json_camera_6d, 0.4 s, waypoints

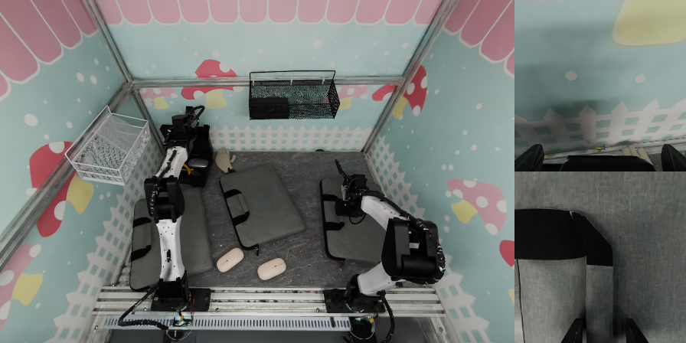R 370 172 926, 4 35 94, 99 9 -8, 32. L -282 -216 1021, 11 -51 85, 99 9 -7, 89. Camera 883, 0 -63 -77
{"right": {"position": [0.370, 0.172, 0.926], "rotation": [0.112, -0.934, 0.339, 0.993, 0.090, -0.080], "gripper": 0.032}, "left": {"position": [-0.282, -0.216, 1.021], "rotation": [0.041, -0.855, -0.516, 0.994, 0.090, -0.069], "gripper": 0.089}}

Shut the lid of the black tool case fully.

{"right": {"position": [0.368, 0.175, 0.927], "rotation": [0.118, -0.930, 0.349, 0.992, 0.096, -0.079], "gripper": 0.000}, "left": {"position": [-0.279, -0.207, 1.038], "rotation": [0.035, -0.873, -0.486, 0.993, 0.084, -0.078], "gripper": 0.081}}
